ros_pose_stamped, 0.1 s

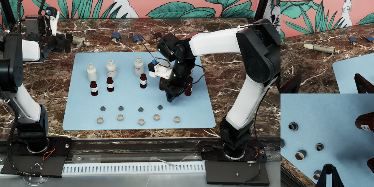R 186 -115 54, 4 17 -98, 77 -64 -8, 10. L 385 298 153, 90 -12 -43, -16 -99 -5, 92. Camera -576 -33 862, 69 2 -72, 3 -100 0
right_pose: {position: {x: 0.1865, y: -0.1149, z: 0.0544}, orientation: {x: -0.903, y: -0.421, z: -0.057, w: 0.068}}
right_gripper: {position: 0.0098}
left_pose: {position: {x: 0.3846, y: 0.2980, z: 0.1527}, orientation: {x: 0.841, y: -0.080, z: 0.535, w: 0.022}}
left_gripper: {position: 0.0922}

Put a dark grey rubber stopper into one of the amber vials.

right_pose: {position: {x: 0.2005, y: -0.0852, z: 0.1025}, orientation: {x: -0.828, y: -0.479, z: -0.203, w: 0.208}}
right_gripper: {position: 0.0000}
left_pose: {position: {x: 0.3350, y: 0.2225, z: 0.1467}, orientation: {x: 0.861, y: -0.200, z: 0.432, w: 0.182}}
left_gripper: {position: 0.0861}
